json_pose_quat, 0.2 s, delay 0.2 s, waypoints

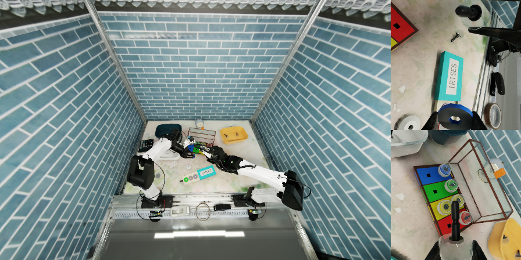R 280 -41 186, 74 32 -59, 66 -52 54, 30. L 255 73 164, -19 -79 -58, -72 -29 63, 33. Camera -107 61 891, 63 -1 -77, -1 -100 1
{"right": {"position": [0.280, -0.041, 0.186], "rotation": [0.073, 0.749, 0.486, 0.445], "gripper": 0.030}, "left": {"position": [0.255, 0.073, 0.164], "rotation": [0.447, 0.798, -0.392, 0.101], "gripper": 0.033}}

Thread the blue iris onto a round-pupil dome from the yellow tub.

{"right": {"position": [0.269, -0.016, 0.201], "rotation": [0.084, 0.678, 0.529, 0.503], "gripper": 0.019}, "left": {"position": [0.275, 0.072, 0.209], "rotation": [0.523, 0.741, -0.389, 0.164], "gripper": 0.023}}
